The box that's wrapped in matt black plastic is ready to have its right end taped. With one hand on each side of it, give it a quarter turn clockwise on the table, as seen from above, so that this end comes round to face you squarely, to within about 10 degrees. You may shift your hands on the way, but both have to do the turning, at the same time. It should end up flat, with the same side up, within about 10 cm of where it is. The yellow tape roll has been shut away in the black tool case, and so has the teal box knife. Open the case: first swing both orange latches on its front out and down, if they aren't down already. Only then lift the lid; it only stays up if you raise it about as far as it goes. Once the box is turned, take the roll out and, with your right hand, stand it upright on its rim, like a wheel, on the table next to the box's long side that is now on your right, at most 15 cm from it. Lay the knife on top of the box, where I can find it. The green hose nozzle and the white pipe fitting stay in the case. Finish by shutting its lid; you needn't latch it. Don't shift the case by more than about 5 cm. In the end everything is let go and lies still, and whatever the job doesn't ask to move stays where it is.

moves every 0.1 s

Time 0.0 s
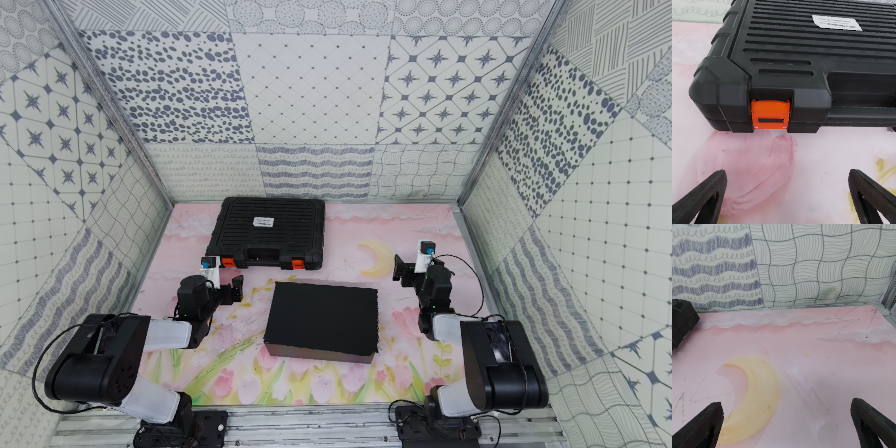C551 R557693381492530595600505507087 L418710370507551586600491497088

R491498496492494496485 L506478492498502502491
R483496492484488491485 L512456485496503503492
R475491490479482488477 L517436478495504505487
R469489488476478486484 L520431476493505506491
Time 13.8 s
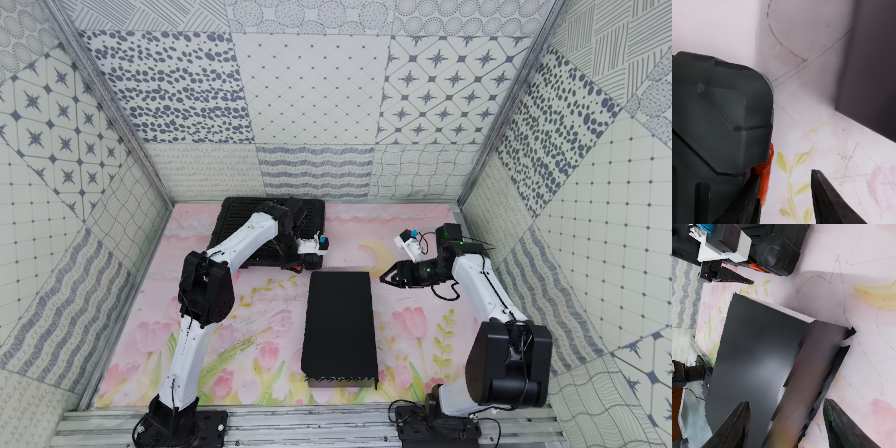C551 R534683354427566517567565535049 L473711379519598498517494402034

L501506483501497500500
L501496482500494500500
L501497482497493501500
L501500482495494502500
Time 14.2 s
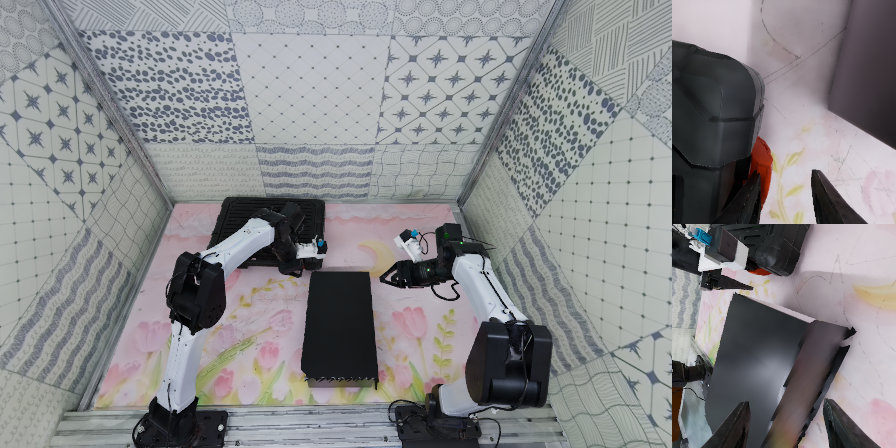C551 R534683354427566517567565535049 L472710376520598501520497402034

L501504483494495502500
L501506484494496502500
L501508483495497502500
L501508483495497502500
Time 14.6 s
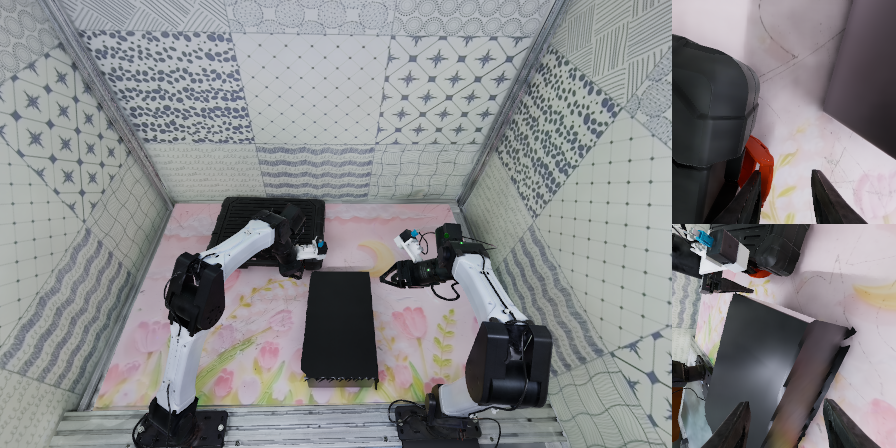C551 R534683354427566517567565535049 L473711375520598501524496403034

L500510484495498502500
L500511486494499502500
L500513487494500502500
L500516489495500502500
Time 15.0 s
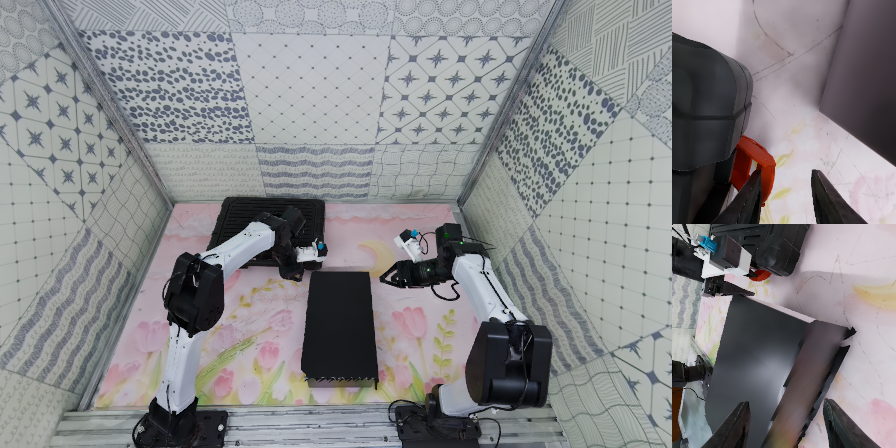C551 R534683354427566517567565535049 L473712373520598500525495403034

L500516488495500502500
L501518490495500502500
L501518492496500502500
L501519493496500501500
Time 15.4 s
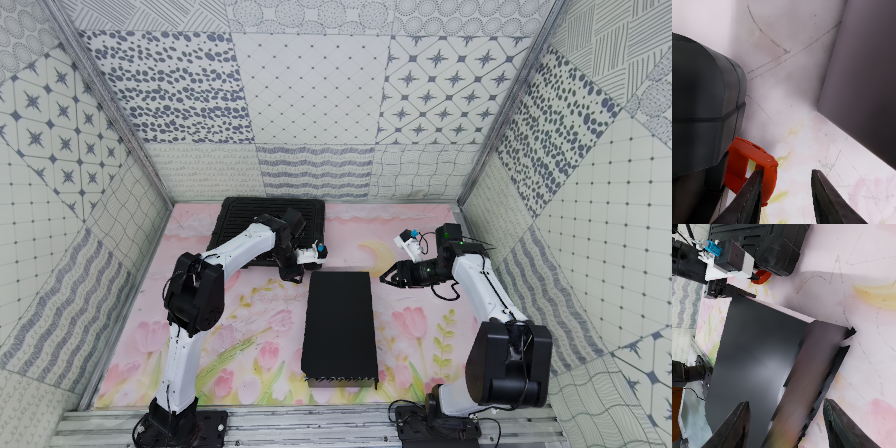C551 R534683354427566517567565535049 L473713373520598499525494403034

L501522494496500502500
L501523494496500502500
L500521495496500502500
L500521494496500502500
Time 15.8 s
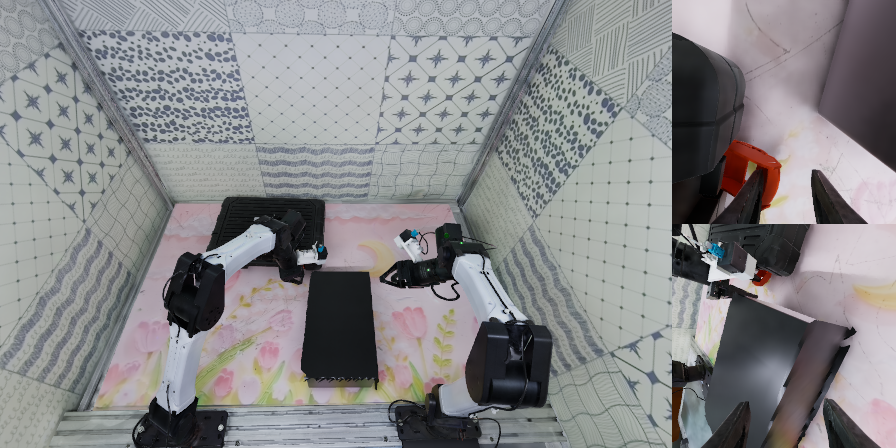C551 R534683354427566517567565535049 L473714373520598499525494403034

L500520494495500502500
L500520493495500502500
L500519493495500502500
L500519493495500502500
L499519494495500502500
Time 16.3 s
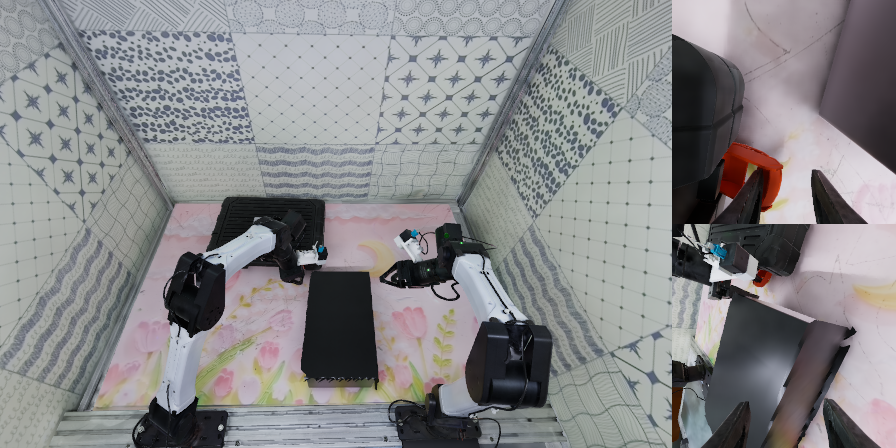C551 R534683354427566517567565535049 L473716372521598498525493403034

L499517494496500502500
L499511495497500502500
L499504496
L499504496
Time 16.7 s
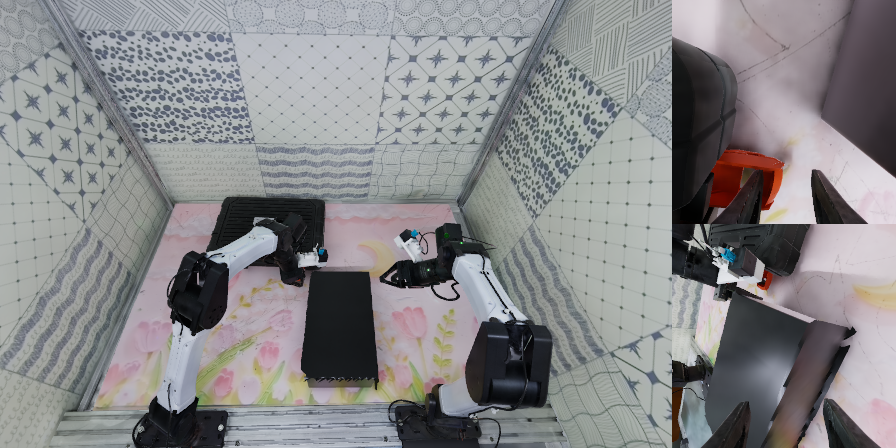C551 R534683354427566517567565535049 L473718372520598497525492404034

L494483500501504501500
L489462502503508501500
L476457503504509503500
L465454508506510503500
L459457509507509503500
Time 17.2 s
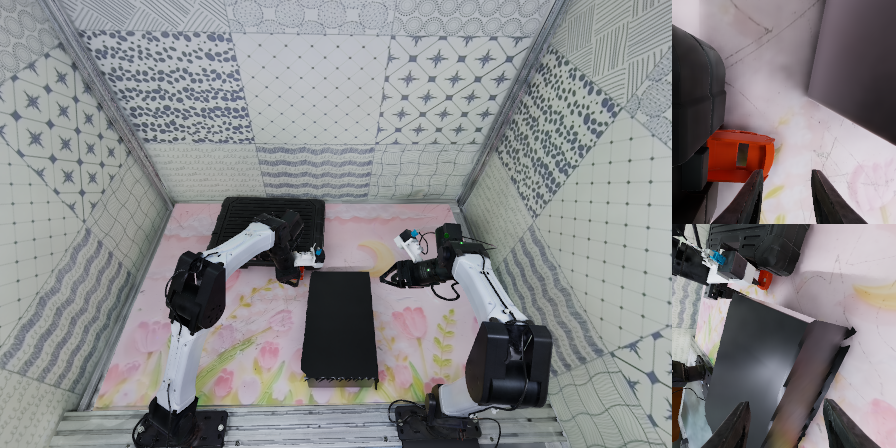C551 R534683354427566517567565535049 L470715370518598493519489402034

L452460510508508504500
L450462509509508505500
L450467506509508506500
L448472504508509507500
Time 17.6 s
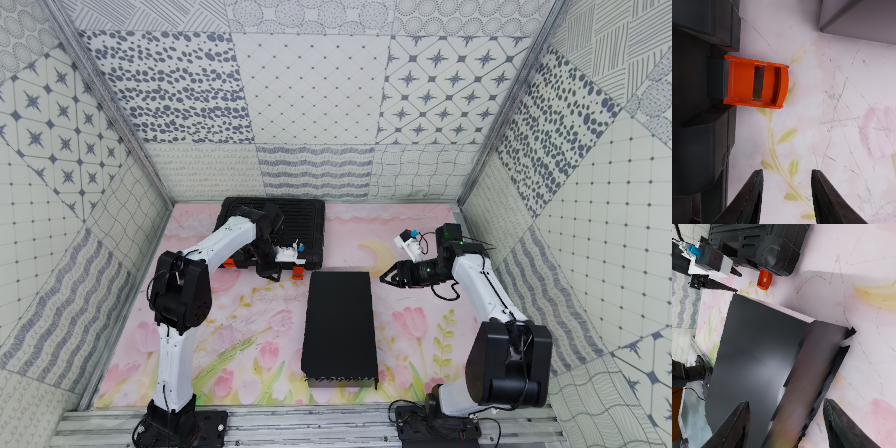C551 R534683354427566517567565535049 L455710372513599493514491401034

L447475504507509507500
L447475505507509507500
L446475504507508507500
L446474504508509508500
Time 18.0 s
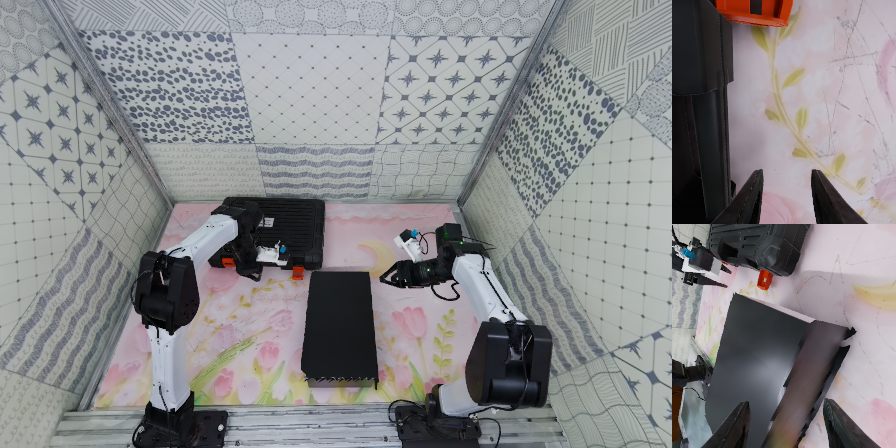C551 R534683354427566517567565535049 L440710372508599493510492401034

L447474503508509508500
L450474504507509508500
L454475504507508507500
L460477504506507507500
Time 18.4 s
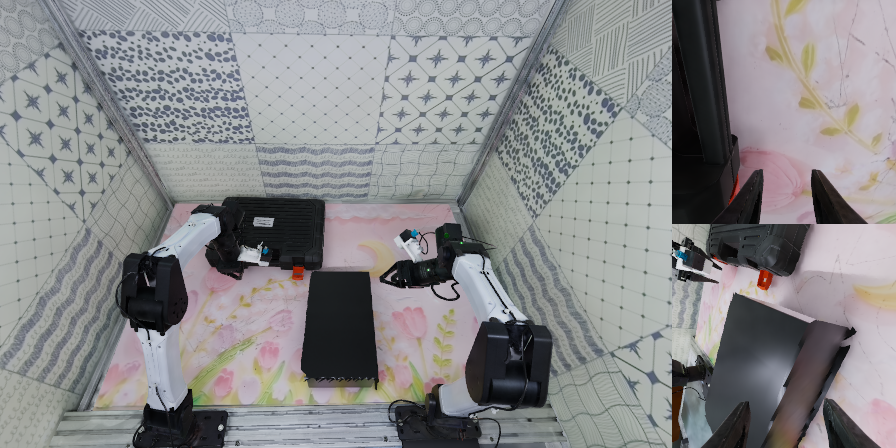C551 R534683354427566517567565535049 L427709373503600494505494400034

L466477502506507506500
L472476502506506505500
L478478504506505504500
L482479507506504504500
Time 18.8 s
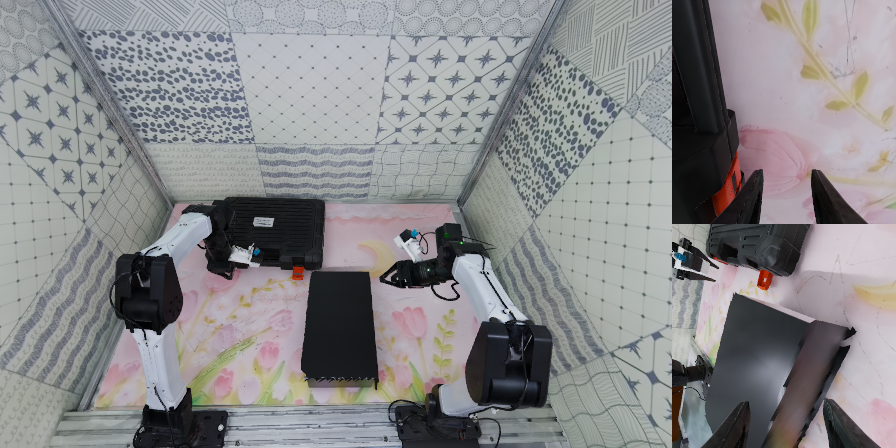C551 R534683354427566517567565535049 L421709373500600495501495400034

L484481509505503504500
L486482511505502503500
L486483512505502503500
L486487512504502503500
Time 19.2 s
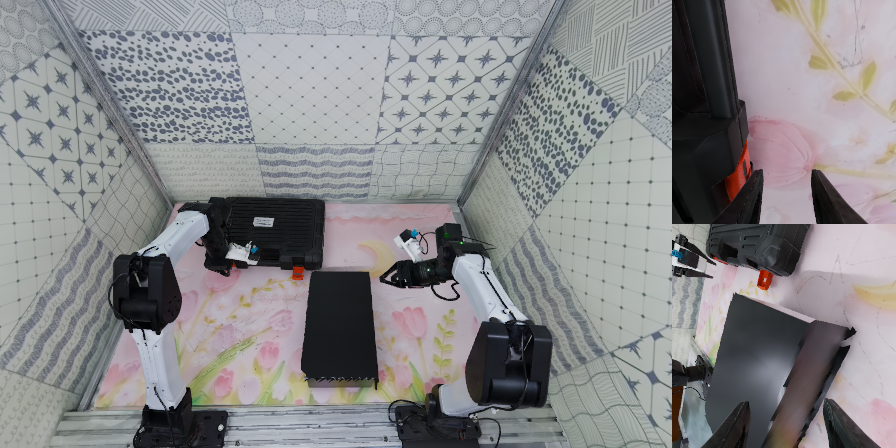C551 R534683354427566517567565535049 L419707375500600498500498400034

L486491509503502503500
L488492507502501503500
L489490505503501503500
L491488505503501503500
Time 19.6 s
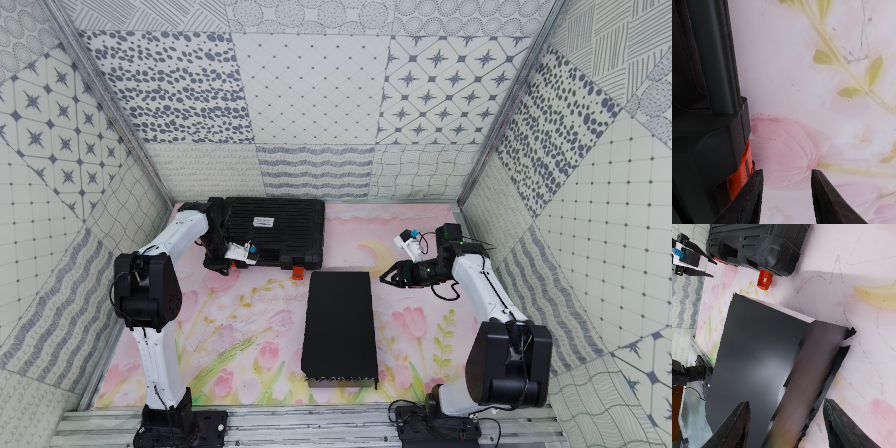C551 R534683354427566517567565535049 L418708376500600497500497400034

L491488505503501503500
L491488506503501503500
L491488505503501503500
L492489504503501503500
L494492501
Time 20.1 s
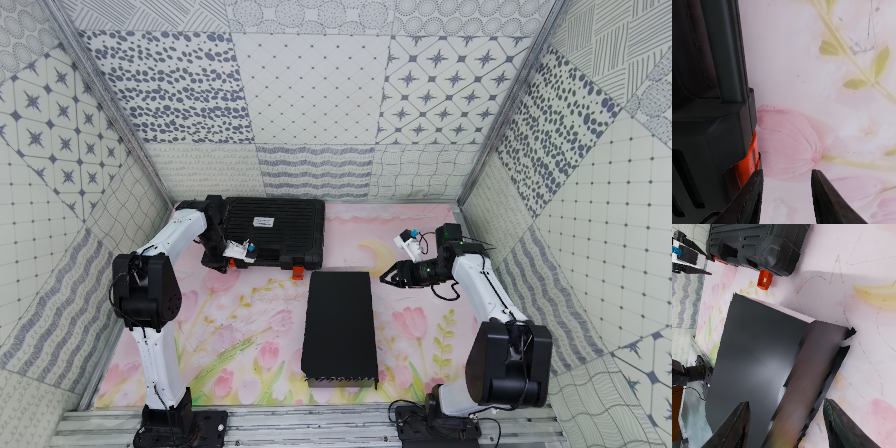C551 R534683354427566517567565535049 L416707377498600499499499400034

L497494500
L499494501
L500494501
L500495501
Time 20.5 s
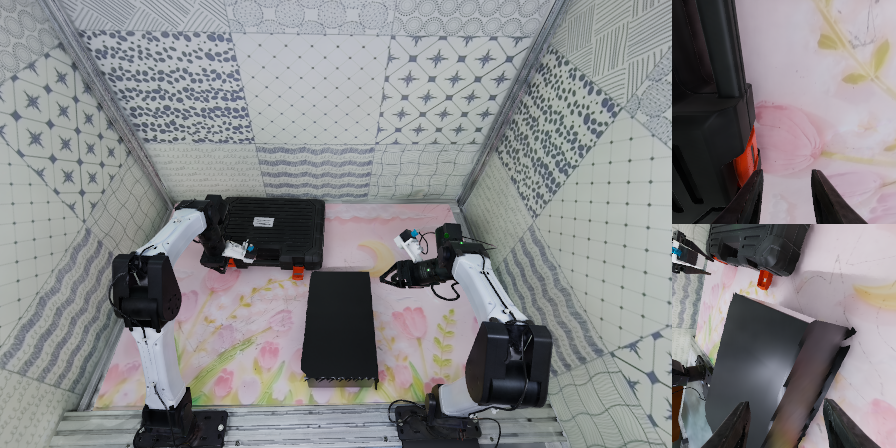C551 R534683354427566517567565535049 L416706377497600499499498400034

L500495501
L500495501
L500496501
L501496501
L500497501
L500498500
hold
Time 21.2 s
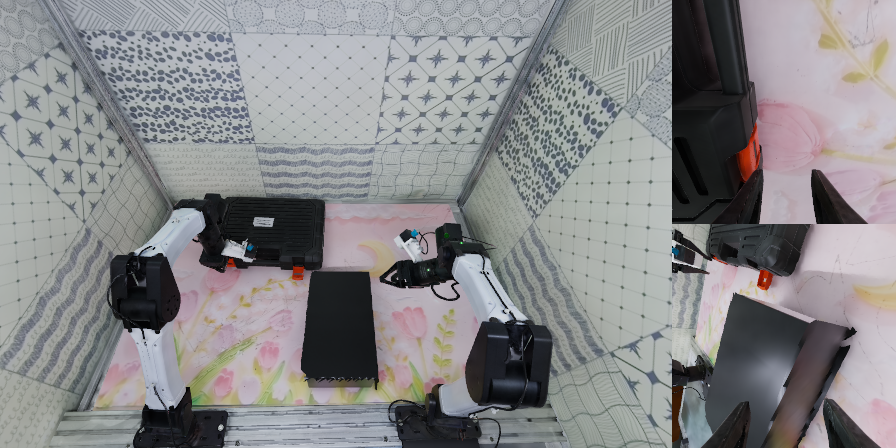C551 R534683354427566517567565535049 L415705377497600500499500400034

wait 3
L501502503
L501503507
L501503511
L501506512
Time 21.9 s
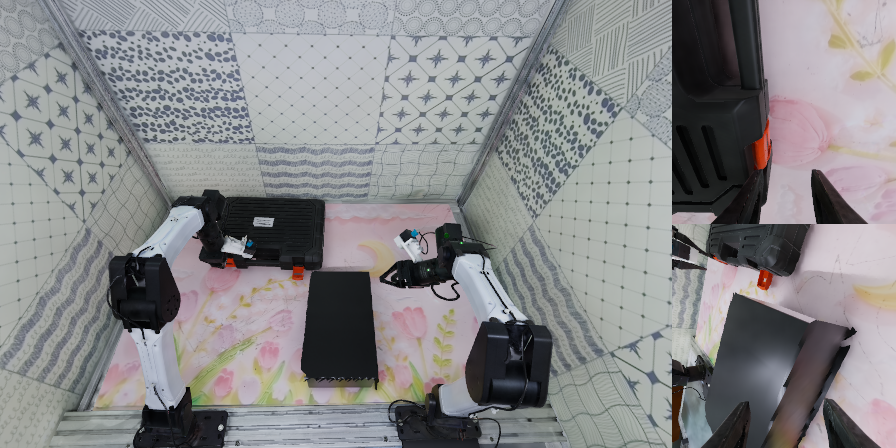C551 R534683354427566517567565535049 L415702380497600504499504400034

L501513510496500500500
L501521507494500500500
L501526502493500500500
L501527498493500500500
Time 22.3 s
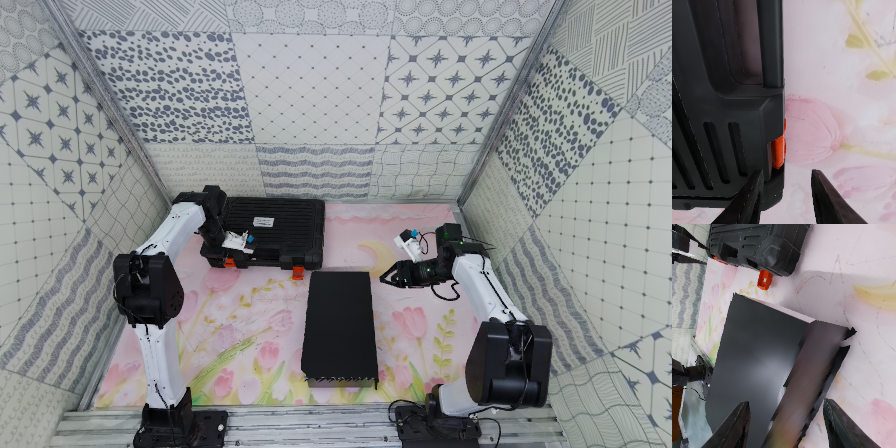C551 R534683354427566517567565535049 L415702383497600505499505400034

L501529495494500500500
L501532493495500500500
L500532484495500500500
L500500500500500500500
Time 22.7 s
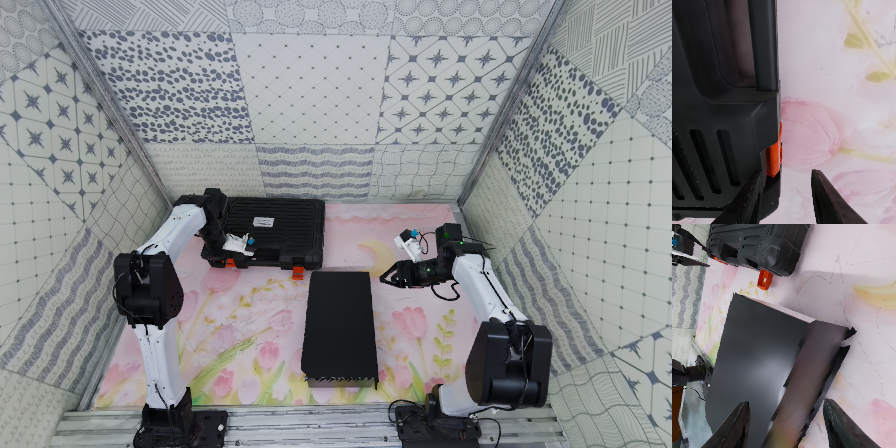C551 R534683354427566517567565535049 L415704382497600504499504400034

L500500500
L500500503
L500507500
L500511497496500500500
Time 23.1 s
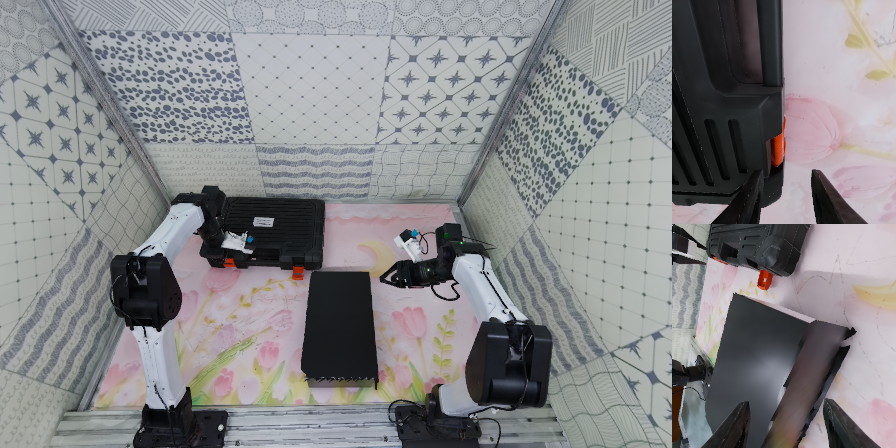C551 R534683354427566517567565535049 L415701383497600506499506400034

L500511498497500500500
L500511498
L501511498
L501514494495500500500
L500516490493500500500
L500516487492500500500
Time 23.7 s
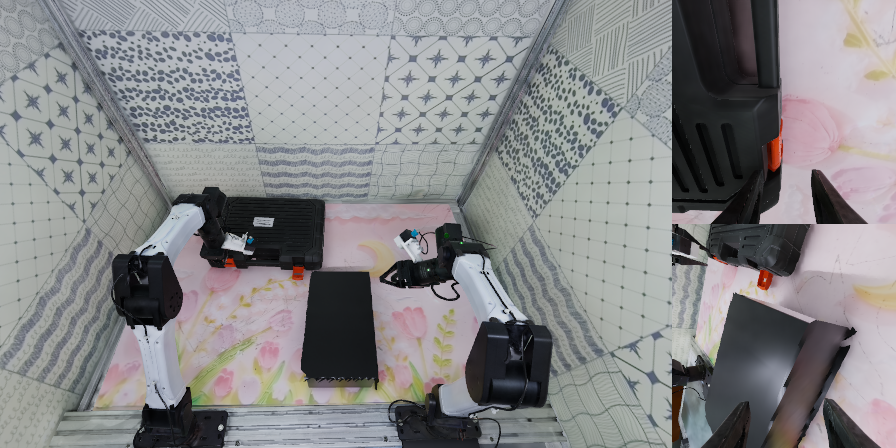C551 R534683354427566517567565535049 L415703382497600504499504400034

L500514486492500500500
L500514488493500500500
L501515490494500500500
L501517491495500500500
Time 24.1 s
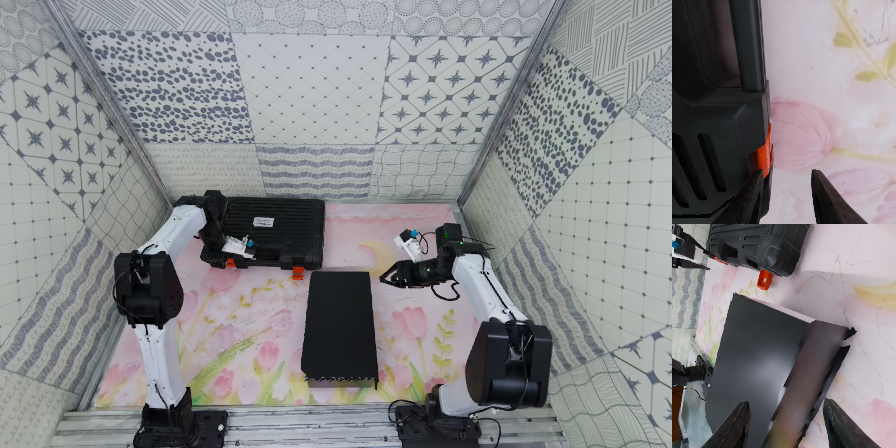C551 R534683354427566517567565535049 L415705380497600500499500400034

L501516492496500500500
L501512495
L501509498
L501507500
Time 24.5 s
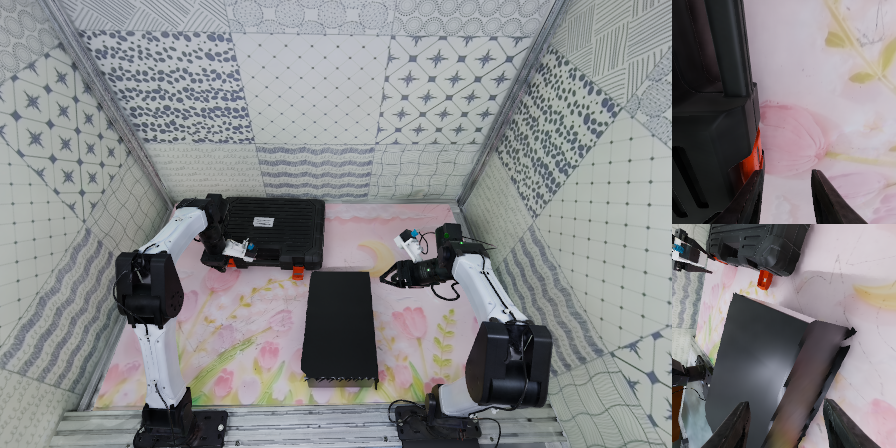C551 R534683354427566517567565535049 L415707378496600497499497400034

L501507499
L501506499
L501506499
L501505500
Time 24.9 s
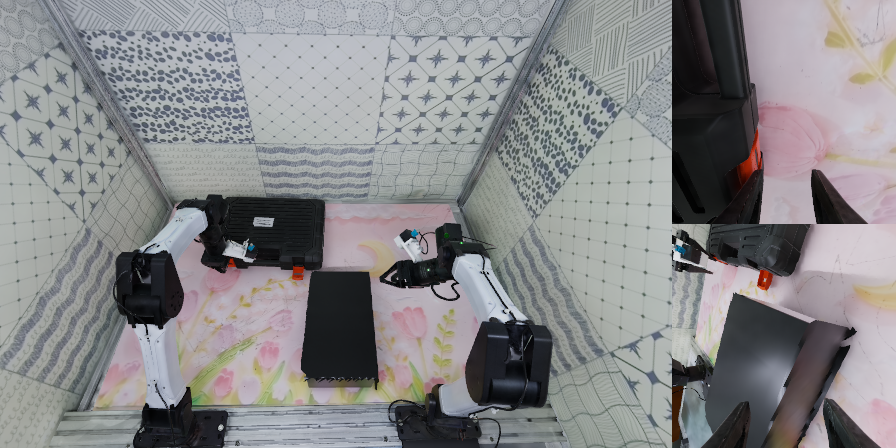C551 R534683354427566517567565535049 L415708378496600497499497400034

L501504500
L501503500
L501502500
hold
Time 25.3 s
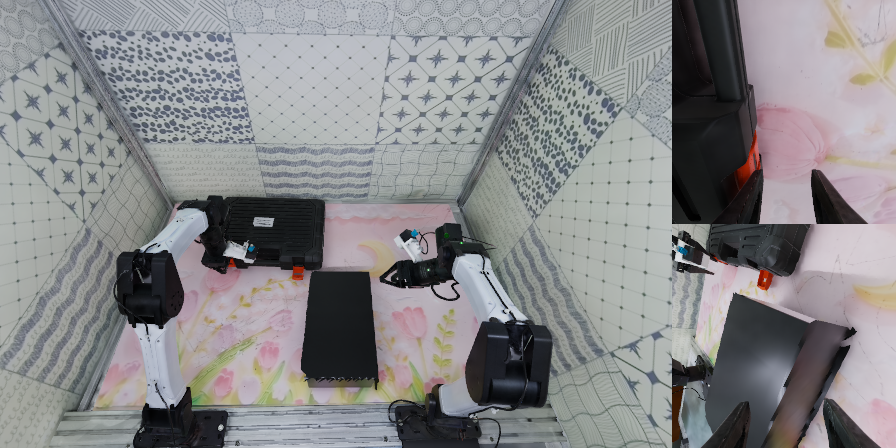C551 R534683354427566517567565535049 L415709378496600497499497400034

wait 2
L501494501502500499500
L501489502503500499500
L501489502503500499500
L501489502503500499500
L501489502503500499500
L501489502503500499500
L501489502503500499500
L501489502503500499500
L501490502503500499500
L501490502503500499500
L500490502503500499500
L500491501
L499495501
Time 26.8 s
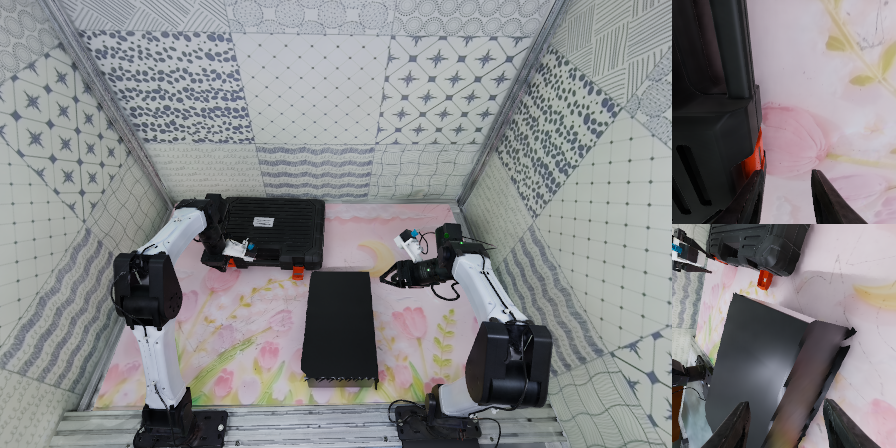C551 R534683354427566517567565535049 L416706379498600500499500400034

hold
L499502499
L499503499
L499503499
L499503499
L499502499
L499502499
L500502499
L500502499
L500502499
L500502499
L500502499
L500502499
L500502499
L499503502
L499504506
L499505509
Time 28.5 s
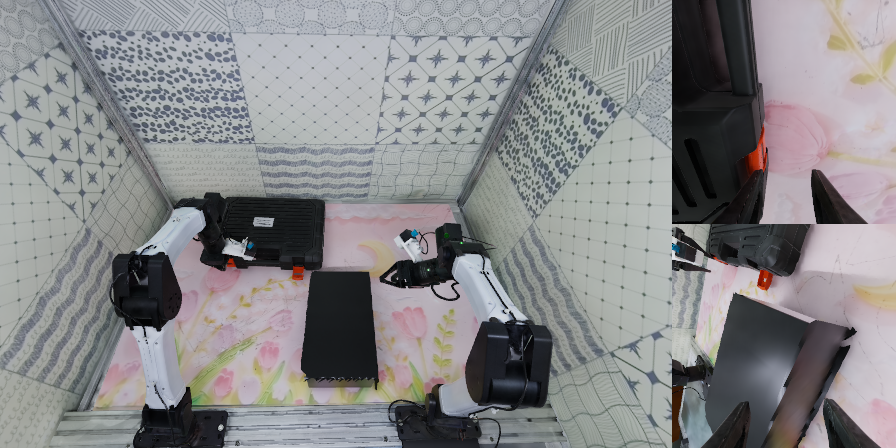C551 R534683354427566517567565535049 L416706379498600500499500400034

L500506511
L500506509
L499505506
L499506505
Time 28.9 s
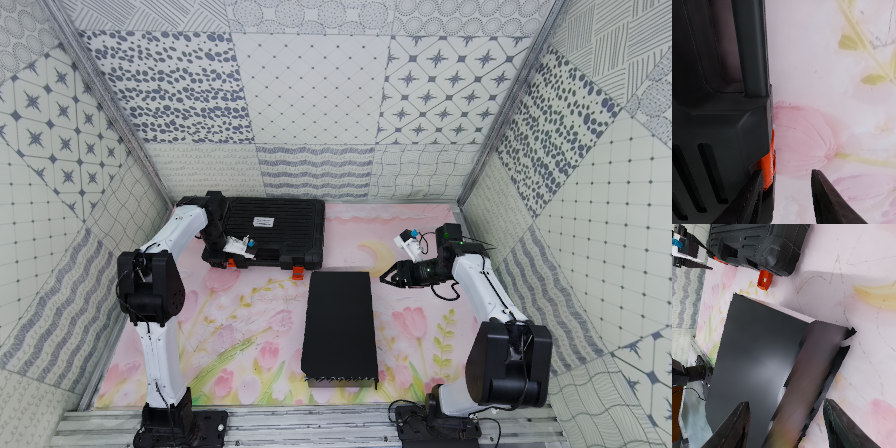C551 R534683354427566517567565535049 L416707381498600500499499400034

L499508505
L499512502
L499515500
L499515492
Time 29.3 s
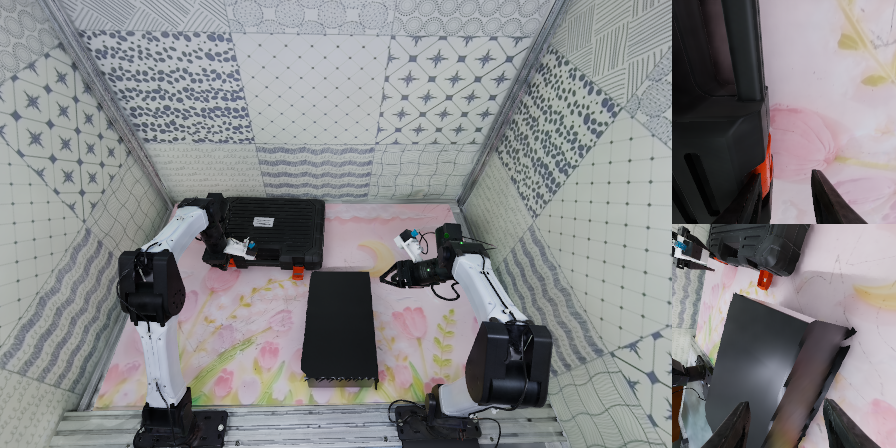C551 R534683354427566517567565535050 L415710380498600498499498400034

L499510485
L499501483
L499493480
L498492479498499501500
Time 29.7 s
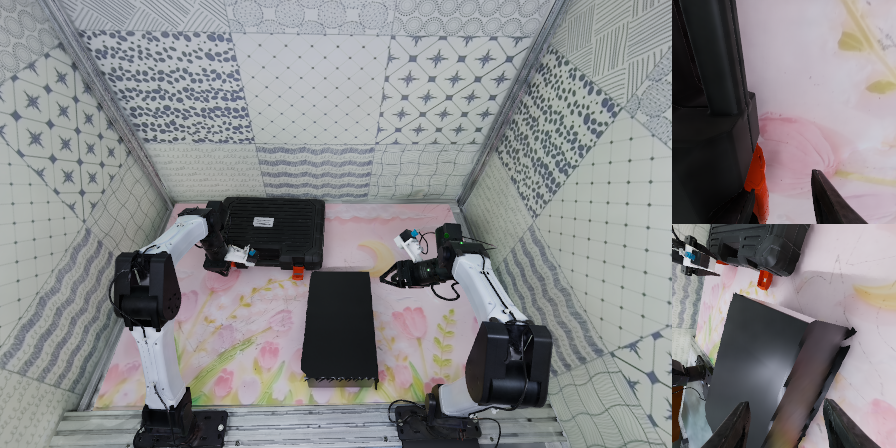C551 R534683354427566517567565535050 L416713379498600502499502400034

L498492478495499501500
L498494478494499501500
L498497477494499501500
L498498476494499501500
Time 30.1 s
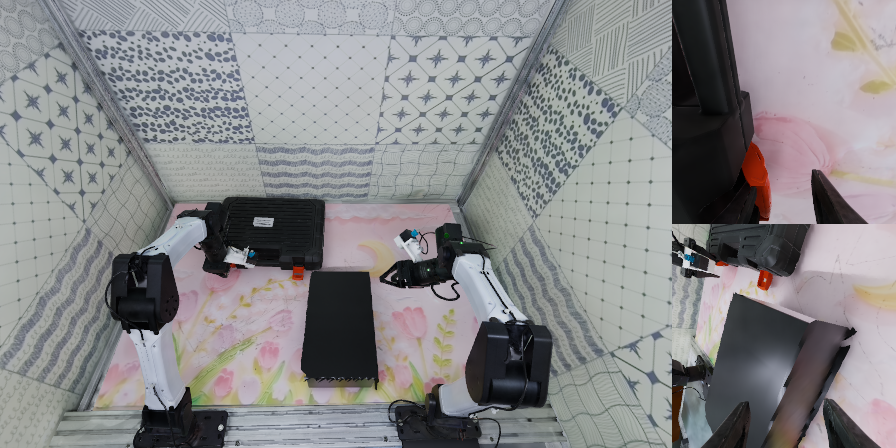C551 R534683354427566517567565535050 L416713377498600503499503400034

L498500477494499501500
L498501478494499501500
L498503480493499501500
L498506482493499501500
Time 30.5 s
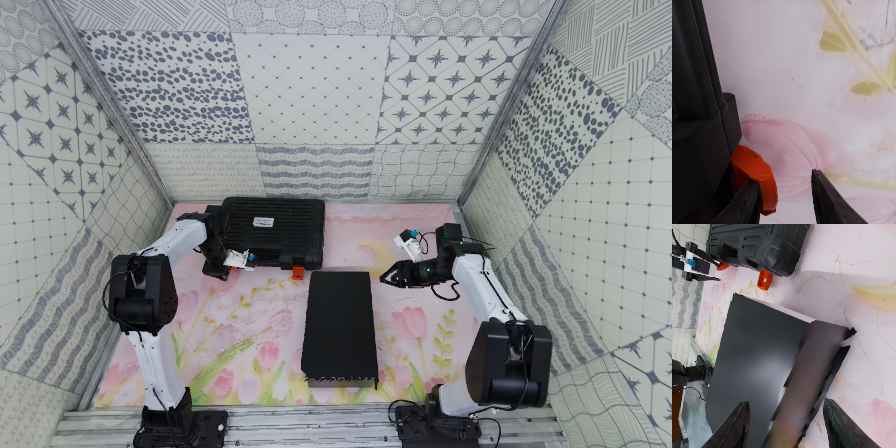C551 R534683354427566517567565535050 L415714375498600502499502400034

L499508483494499501500
L499508483494499501500
L499509485494499501500
L499509488495499501500
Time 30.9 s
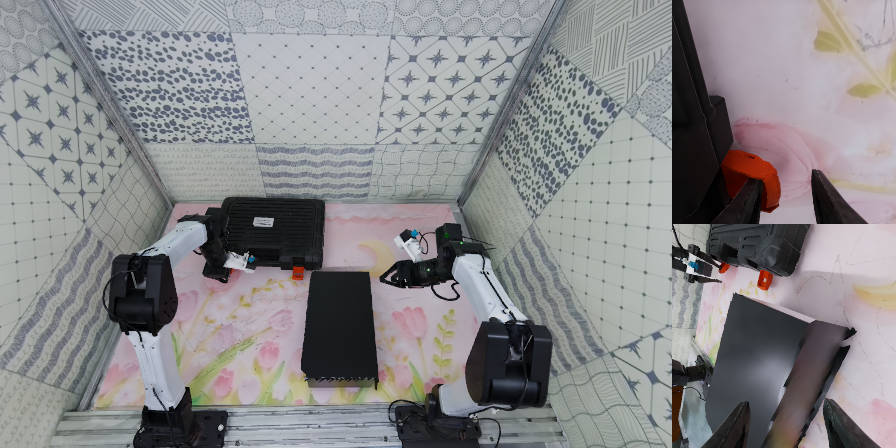C551 R534683354427566517567565535050 L415716374498600501499500400034

L499511489495499501500
L499513490495499501500
L499515491495499501500
L499514491495499501500
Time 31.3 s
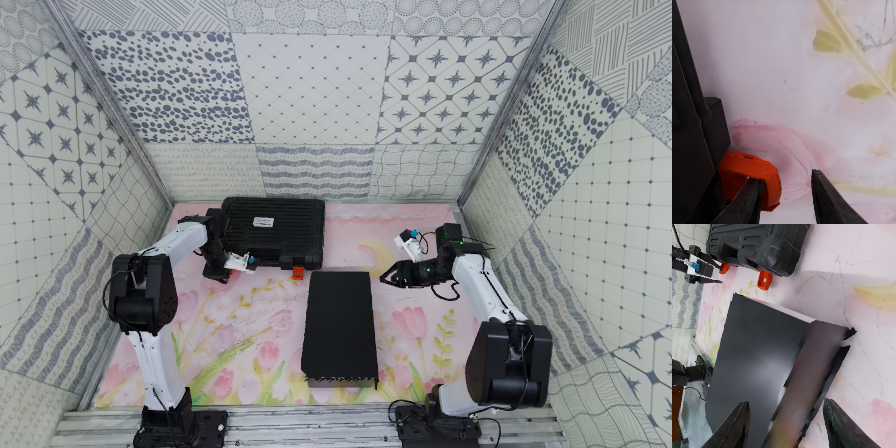C551 R534683354427566517567565535050 L415716374498600500499500400034

L499514491495499501500
L499513492495499501500
L499513492495499501500
L499513492495499501500
L499513492495499501500
